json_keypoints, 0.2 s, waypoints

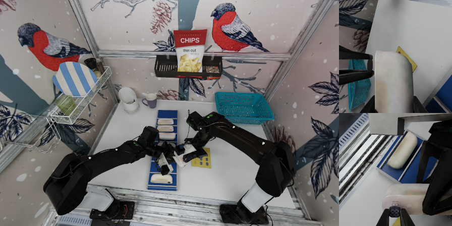R 188 -44 166, -33 47 -82, 85 53 -4, 12. L 212 5 135, -1 -86 -51, -34 49 -81, 38. Camera -102 9 802, 68 4 -73, 3 -100 -3
{"right": {"points": [227.5, -100.2, 264.2, 174.3, -52.5, 166.5, 201.2, -35.7, 165.2]}, "left": {"points": [213.5, 107.8, 196.2, 201.9, 19.1, 111.1, 221.7, -9.4, 158.2]}}

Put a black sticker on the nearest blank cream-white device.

{"right": {"points": [225.4, -96.0, 257.1, 174.1, -47.5, 159.0, 197.9, -32.9, 157.8]}, "left": {"points": [213.5, 107.7, 196.6, 204.5, 16.0, 116.2, 220.0, -6.6, 153.8]}}
